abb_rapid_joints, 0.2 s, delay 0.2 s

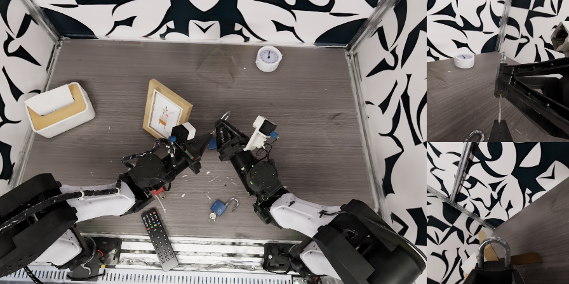R joints 39 89 20 70 11 54, 325 -73 183, 87 49 2, 30 -50 -81, 31. L joints -49 100 31 68 -3 -11, 300 -35 157, 68 -73 -6, -71 -67 20, 2. Camera 66 -47 777, 34 0 -94, 3 -100 1
T_ROB_R: MoveAbsJ [39.4,89.2,19.8,70.1,10.7,53.9], vmax, fine, tool0;
T_ROB_R: g_MoveTo 31.2;
T_ROB_L: MoveAbsJ [-48.6,100.3,31.2,67.7,-2.6,-11.4], vmax, fine, tool0;
T_ROB_L: g_MoveTo 1.6;

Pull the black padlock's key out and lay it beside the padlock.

T_ROB_R: MoveAbsJ [38.6,89.2,19.8,70.1,11.8,53.9], vmax, fine, tool0;
T_ROB_R: g_MoveTo 0.0;
T_ROB_L: MoveAbsJ [-48.8,99.7,30.2,66.3,-2.8,-11.2], vmax, fine, tool0;
T_ROB_L: g_MoveTo 0.0;
